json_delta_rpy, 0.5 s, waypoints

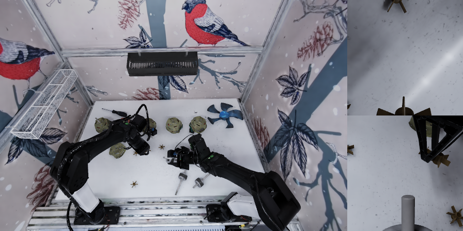R 220 -39 132, 21 83 -52, 96 -8 25, 44. L 284 100 93, 3 -24 -97, -72 -68 15, 32. Camera -121 -56 880, 64 0 -77, -2 -100 -1

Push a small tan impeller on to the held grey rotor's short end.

{"right": {"position": {"x": 0.2, "y": 0.1, "z": 0.2}, "rotation": {"roll": 0.0, "pitch": -0.1, "yaw": 0.0}, "grip": 0.00}, "left": {"position": {"x": -45.1, "y": -29.8, "z": 57.8}, "rotation": {"roll": -22.1, "pitch": -2.1, "yaw": 1.2}, "grip": 0.23}}
